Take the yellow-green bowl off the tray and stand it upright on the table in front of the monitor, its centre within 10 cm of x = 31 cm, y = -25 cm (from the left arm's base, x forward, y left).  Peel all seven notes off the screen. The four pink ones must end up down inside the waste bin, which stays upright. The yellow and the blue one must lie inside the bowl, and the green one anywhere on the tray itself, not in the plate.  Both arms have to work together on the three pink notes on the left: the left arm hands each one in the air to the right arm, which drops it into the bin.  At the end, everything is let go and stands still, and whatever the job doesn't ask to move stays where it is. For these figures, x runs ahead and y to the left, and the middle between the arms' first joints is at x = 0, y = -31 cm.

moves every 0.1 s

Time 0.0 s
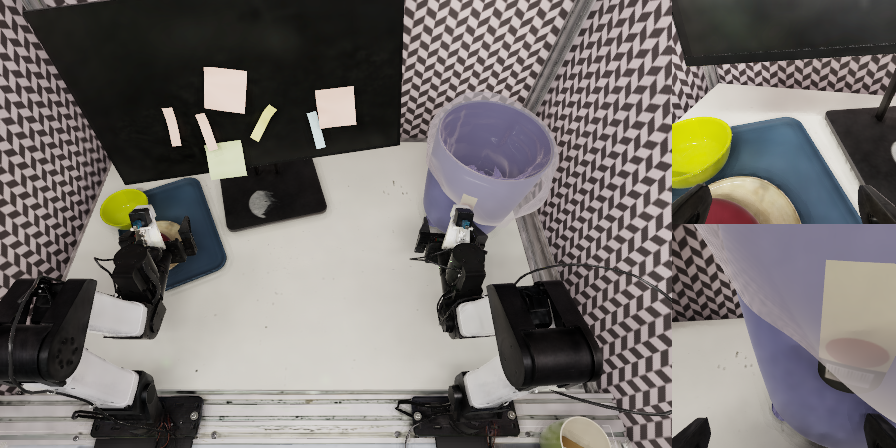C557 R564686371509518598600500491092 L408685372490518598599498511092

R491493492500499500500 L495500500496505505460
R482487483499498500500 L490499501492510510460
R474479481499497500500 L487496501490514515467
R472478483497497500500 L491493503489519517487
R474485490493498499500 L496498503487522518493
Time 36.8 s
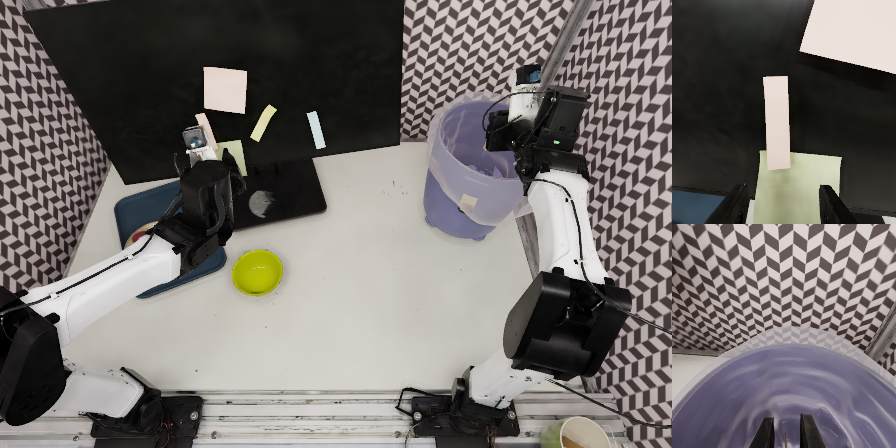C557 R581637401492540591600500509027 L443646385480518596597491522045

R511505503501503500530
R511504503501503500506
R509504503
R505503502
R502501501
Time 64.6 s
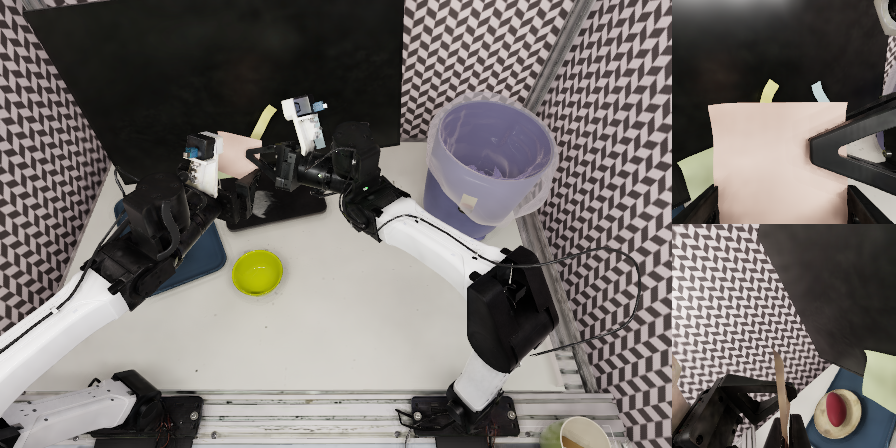C557 R465626366405499531524560576002 L460632365538519591592499462074

R501494503 L500501500499500501519
R501494503 L499502500499500501519
R501495503 L499502500499500501512
hold
R506501508499502498500
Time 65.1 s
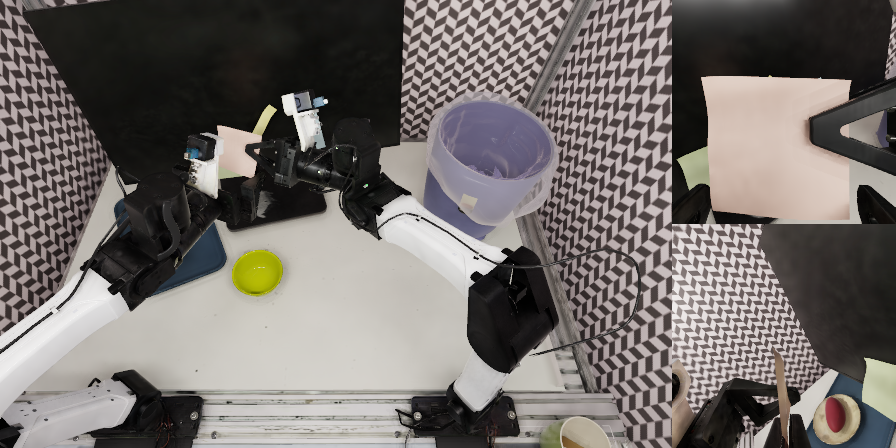C557 R465624367405498532524559577002 L460633365537520591592500462091

R512499516499503497500 L500498500
R524497522499505494500 L500497500
R535498525498507491500 L500497500
R537501522497507490500 L500497500
R539500514496506489500 L500497500
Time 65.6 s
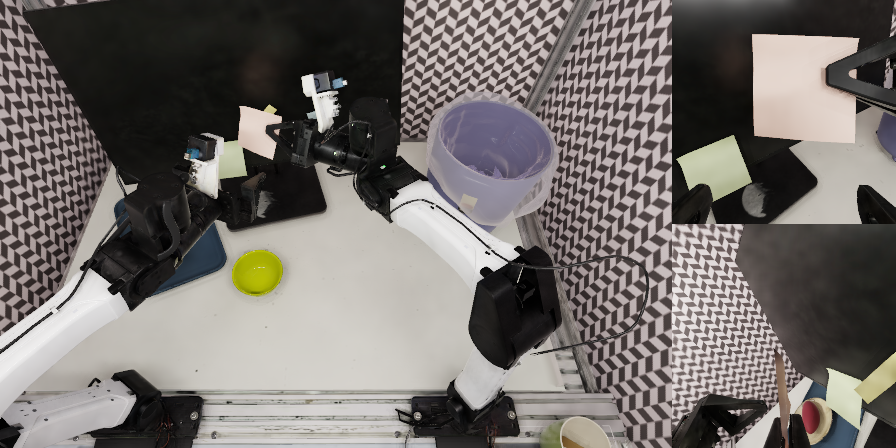C557 R474622376409504541536557574002 L460633365538520590592500462091

R541495507496506490500 L500497500
R546490504497506490500 L500497500
R537488498499504492500 L500497500
R537488496499503492500 L500498500
R538491495498503491500
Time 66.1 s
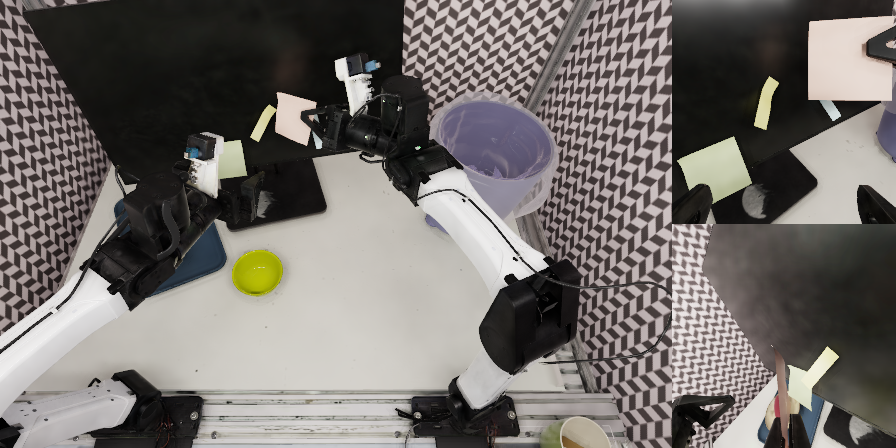C557 R489619382415514551549554568002 L460633365538520591592500462091

R543492497497505490500
R536492495498504492500
R536491493498504492500
R538491493497504492500
R544490495497505491500
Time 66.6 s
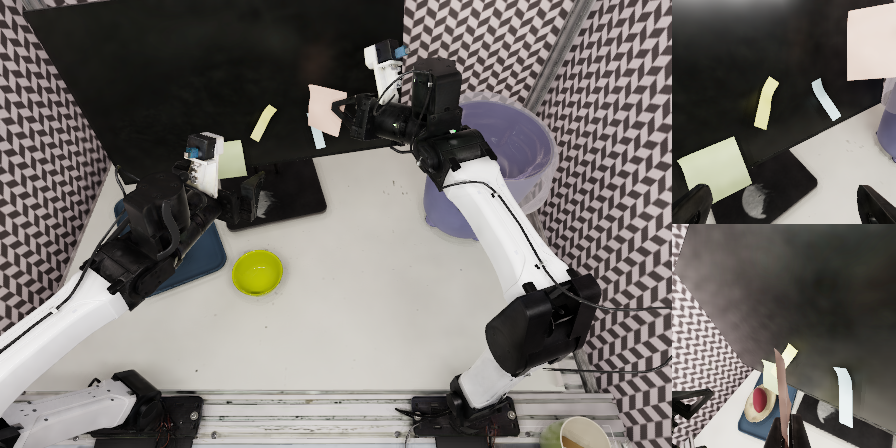C557 R503616385422523558561549562002 L460633365538520591592500462091

R537492494498504493500
R536494492497504492500 L501500505501498504500
R536496492496504492500 L503502510501496509500
R542492494496505491500 L503503514501495513500
R535496496497504493500 L502504512501495512500
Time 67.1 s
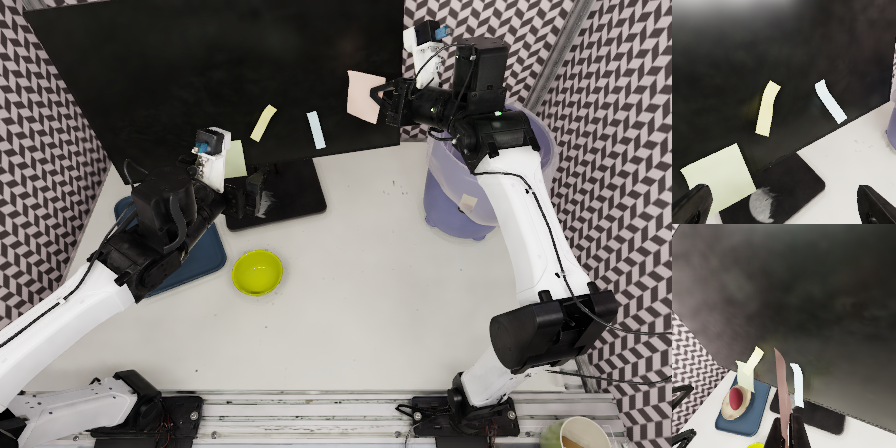C557 R519609386431529566571542556002 L461632368535521591593506463091

R535503497495504492500 L500506510501495513500
R535512500493505491500 L500506510501494514500
R542510502492506490500 L501506512501493516500
R535510501493505493500 L501506509500494513500
R535511500493506492500 L499507509500494514460
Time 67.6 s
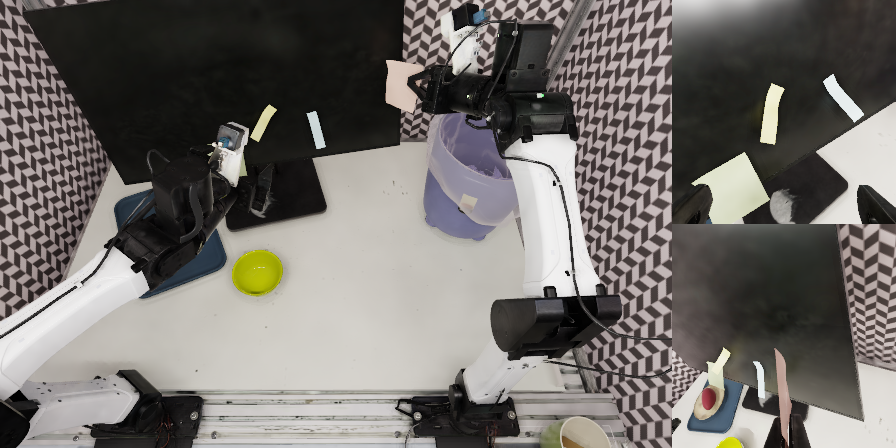C557 R534607388441537572580535549002 L463633371527523593592521468083

R536515499492506492500 L499507509500493515460
R543513502493508491500 L500507511501493517469
R536513501494507493500 L500507508500494514489
R535517501493507492500 L499508509500494514494
R536520501493507492500 L499506511501493515500
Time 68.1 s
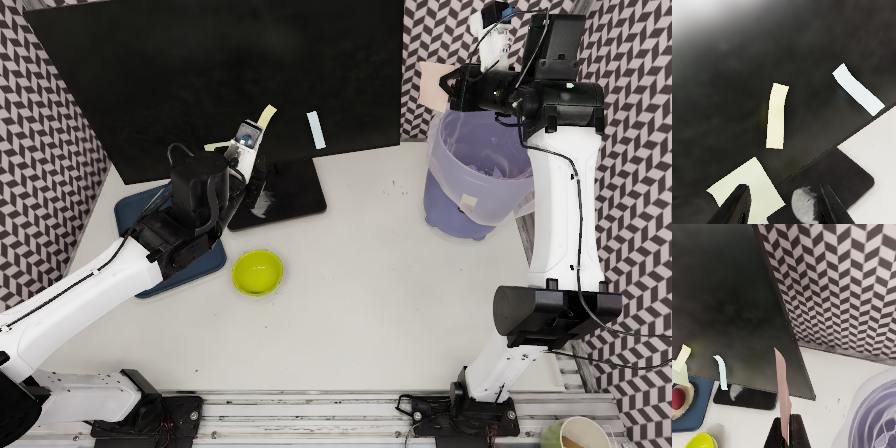C557 R547608390452544576588527539002 L464634375519525595589536473042

R542520504493508491500 L501506513501493516500
R536519502493507493500 L500506510500494513500
R533521502494507492500 L499507513500493512500
R533525501494507492500 L497507517500493511500
R539527503494509491500 L498509522499492511500
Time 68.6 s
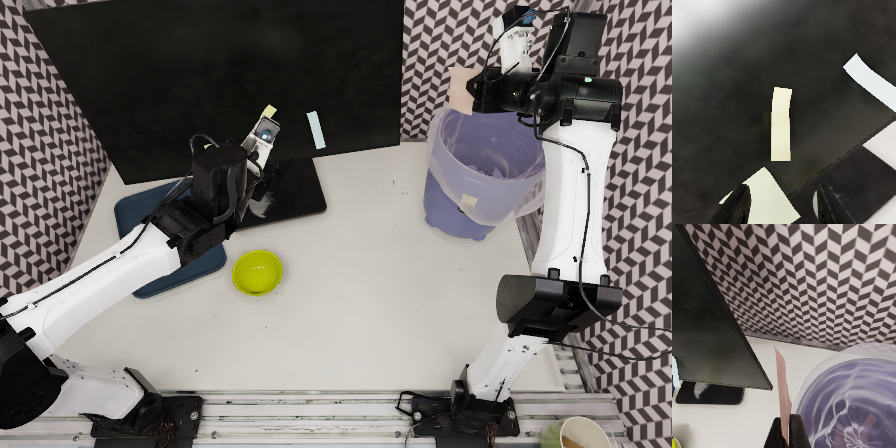C557 R561613393466551579594518529002 L466636381510527596584549478042

R534526502493508493500 L498509518499493509500
R532529503494508493500 L496507515499494506500
R531535504493508493500 L494505512499495504500
R537540505493509492500 L494505514499495503500
R531526503497508493500 L494506512499495503500
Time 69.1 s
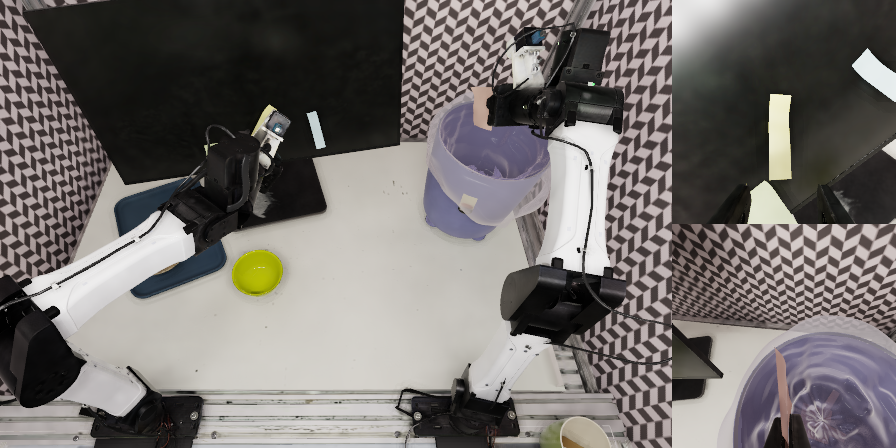C557 R574625395481560577598510516002 L466637386505527596582554480042

R527525503499508493500 L495507508499496503500
R522528502500508492500 L495506504499496502500
R524533501500509491500 L495504503500497501500
R519518499502507492500 L495503503500497501500
R513501499504504495500 L496503503499497501500
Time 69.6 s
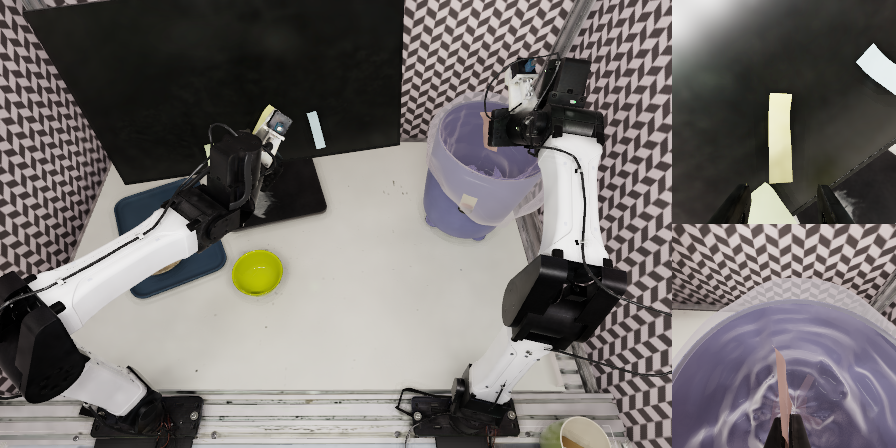C557 R581640397493566575600502507002 L466638387503528596581555481042

R508489498505502497500 L496503503
R504488495504501499540 L498503502
R503490493503501500540 L498503500
R502491493503501500531 L499502499
R502493493502500500506
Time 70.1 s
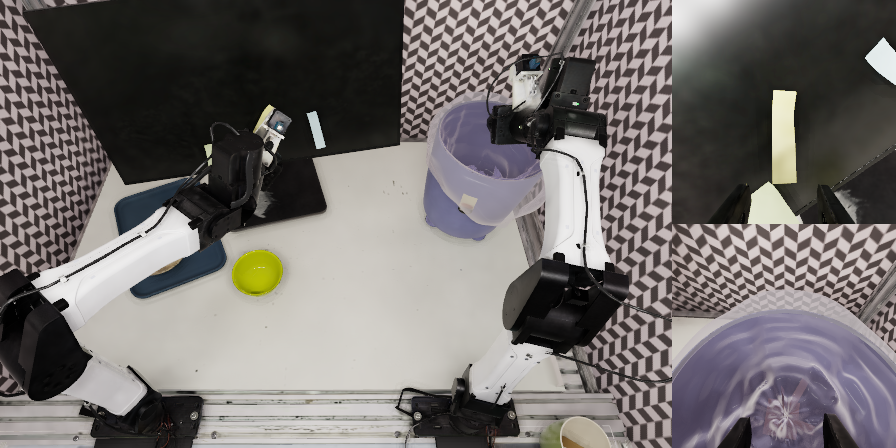C557 R583636397496563578600499506044 L465639388501528596581556483042

R500484491501501501500
R499475490
R498474490
R496477480499502501540
R496495472496502502540
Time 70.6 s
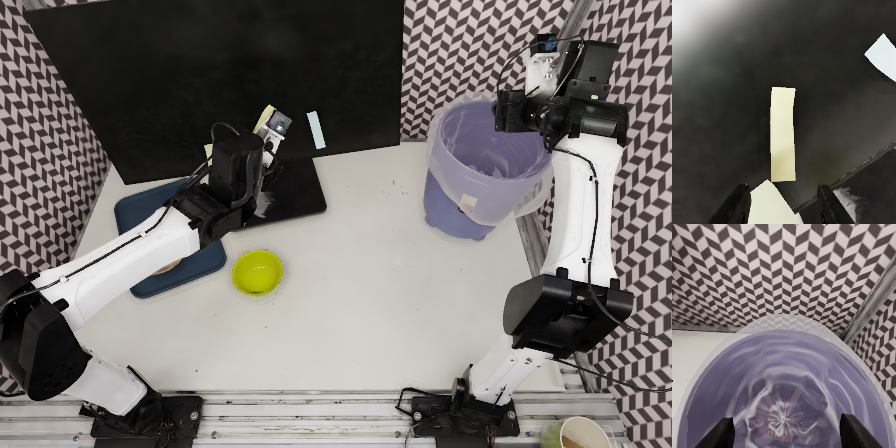C557 R583625393497558581600497505073 L465639387501529596581556483042

R495503467495503503529
R496503475496503502508
R497501480497503502505
R498503484496503503500
R498507485495502503500
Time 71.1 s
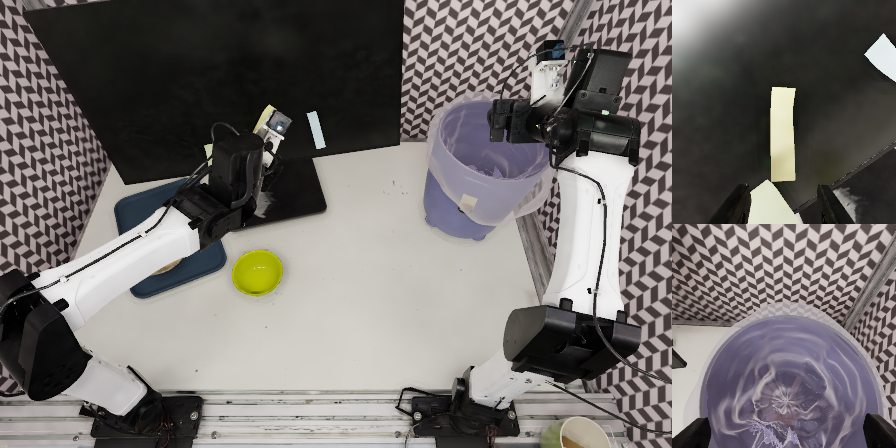C557 R581621384499557582600497504092 L465639387501529596581556483042

R498507486496502503500
R498506486496502503500
R498506488496502503500
R499505489496502503500
R499507490496502503500
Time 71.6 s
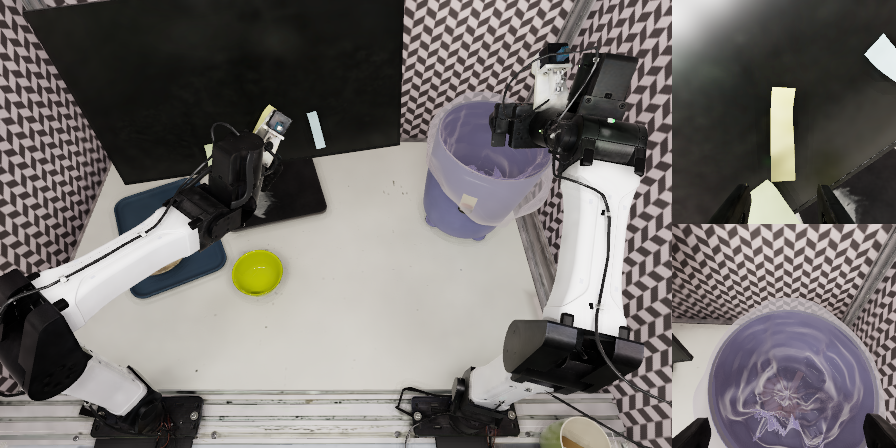C557 R581619380499557582600497503092 L465639387501529596581556483042

R499507490496502503500
R499508492496502503500
R499509495496502503500
R500510497496502503500
R500511498495502503500
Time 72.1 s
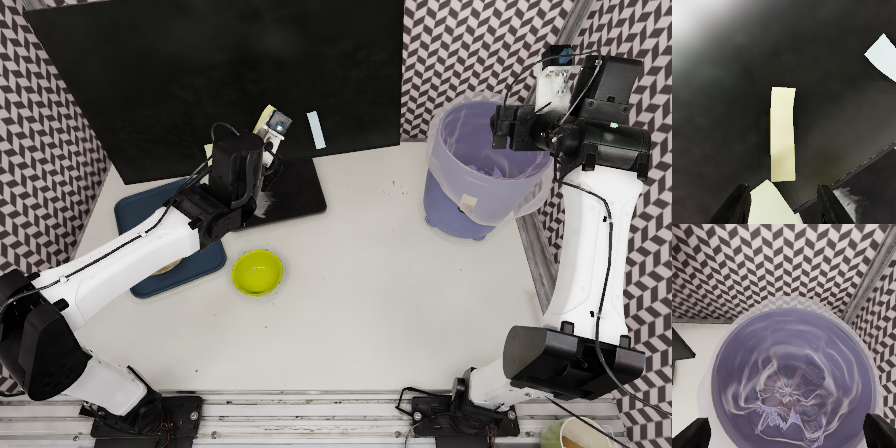C557 R580619378500557582600497502092 L465639387501529596581556483042

R500510498496502503500
R500510498496502502500
R500508499496501502500
R500506499497501501500
R499504500
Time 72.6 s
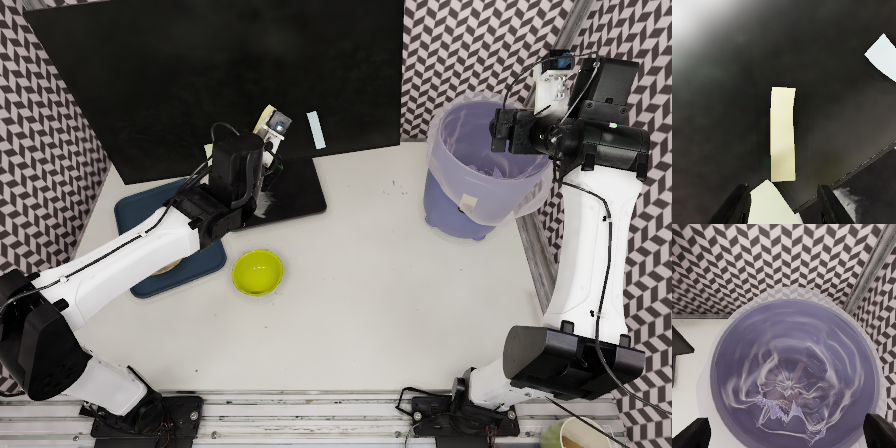C557 R580621377500560580600499500092 L465639387501529596581556483042

R500502502
R500501502
R500501502
R500501502
R500501502
R500501502
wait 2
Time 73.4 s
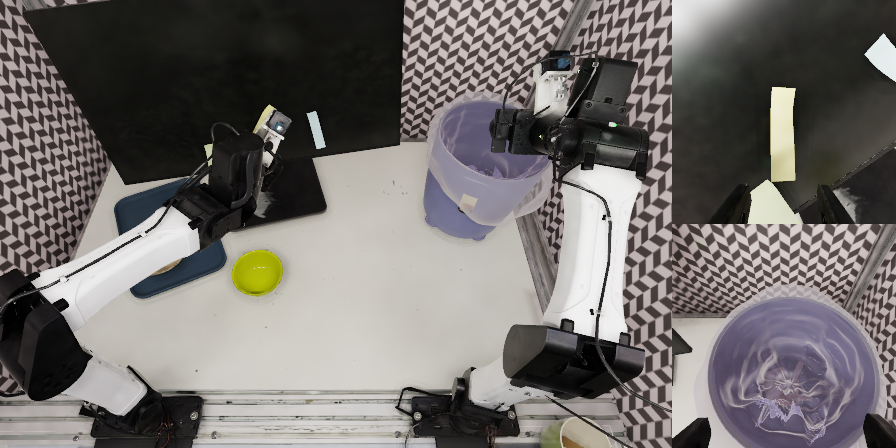C557 R581622377501560580600499500092 L465639387501529596581556483042

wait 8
L499501506
L499503512500498500500
L499505516
L500506519499497501500
L500507518499497501500
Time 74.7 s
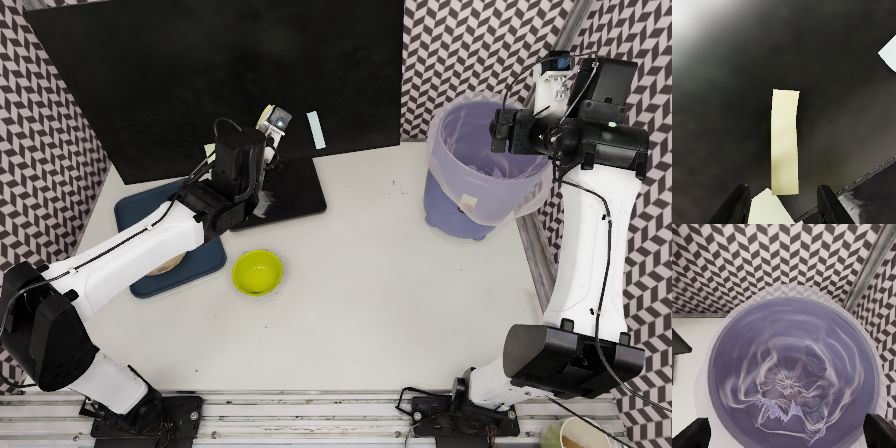C557 R581622377501560580600499500092 L465640391499529596581556484042

L499505518
L499505515
L499506515499498501500
L500504513
L500504512
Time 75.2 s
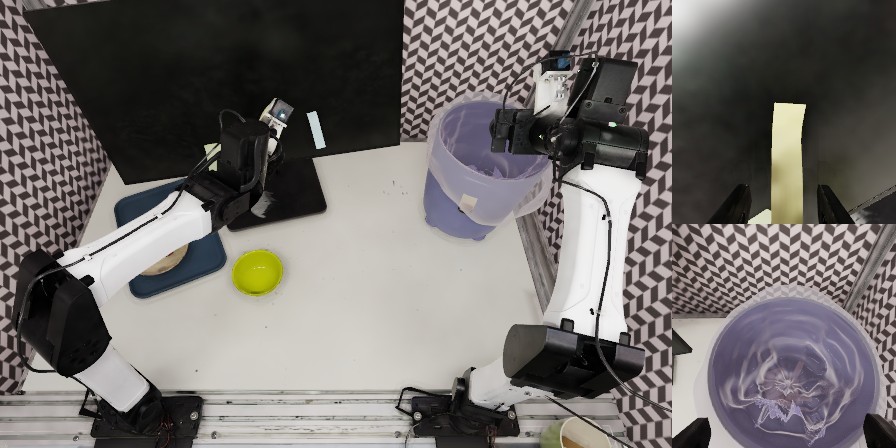C557 R581621377501560580600499500092 L464641396496530595582556486042

L499505509
L500504507
L501503505
L502502504
L501503504
L501503504
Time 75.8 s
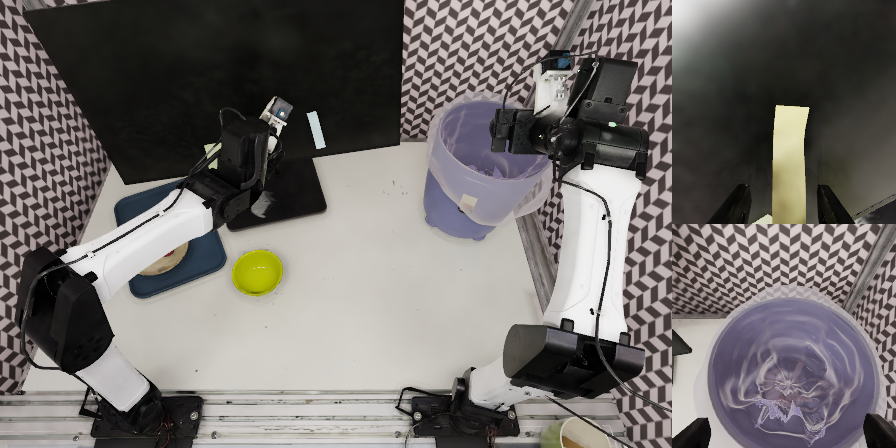C557 R581621377501560580600499500092 L464642397496530595582556486042

L501503503500499501468
L500502502500499500468
L500500501500499500483
L500499501500500500494
L500499501500500500494
L500499501501500500494
L500499501501500500504
hold
L501497497
L502495494501501499500
L505490488502502498500
L506486483503503498500
L506488470497503496500
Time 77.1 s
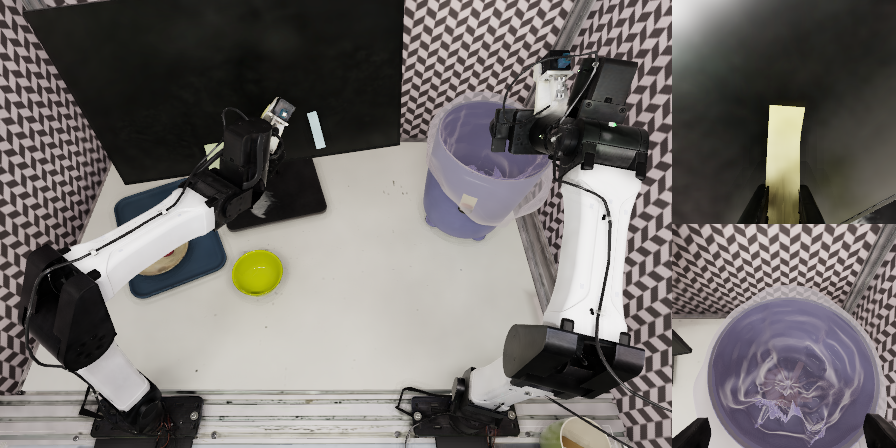C557 R581621377501560580600499500092 L465642397496530595581557485017

L506492456491503495500
L501507450484503495500
L495522452479502496500
L492528461480501497500
L491536462478502497500
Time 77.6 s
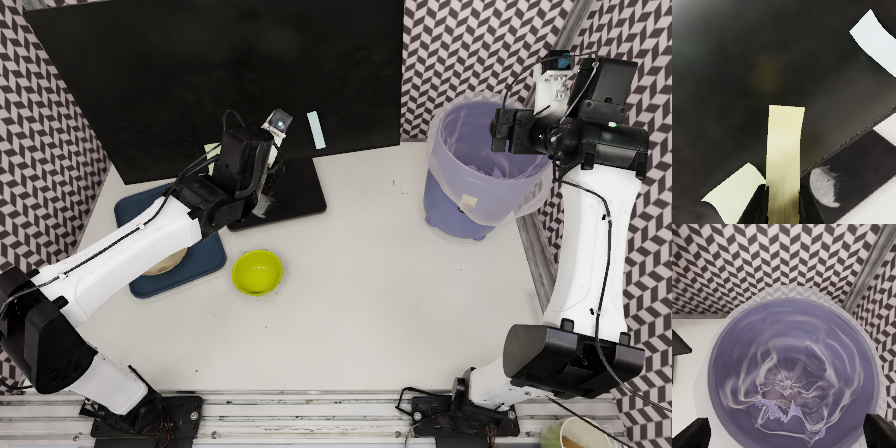C557 R581621377501560580600499500092 L466644385501544590584549475017

L492540460477503497500
L491538460479503497500
L490541458478502497500
L489545457477502497500
L490542460478502497500
